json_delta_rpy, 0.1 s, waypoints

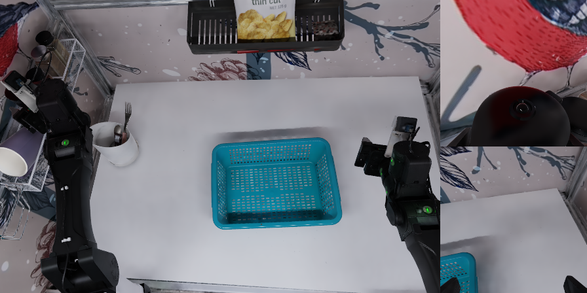R 392 -292 276, 85 -8 -52, -12 -99 -5, 85. L 434 551 418, 44 89 -13, 90 -44 2, 68. Camera -1 -2 1057, 44 12 -89, 6 -99 -10

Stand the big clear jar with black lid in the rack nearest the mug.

{"right": {"position": {"x": 1.0, "y": -0.7, "z": -0.4}, "rotation": {"roll": 0.2, "pitch": -0.3, "yaw": -0.2}}, "left": {"position": {"x": -13.4, "y": -10.7, "z": -3.8}, "rotation": {"roll": -0.7, "pitch": 1.0, "yaw": -0.7}}}
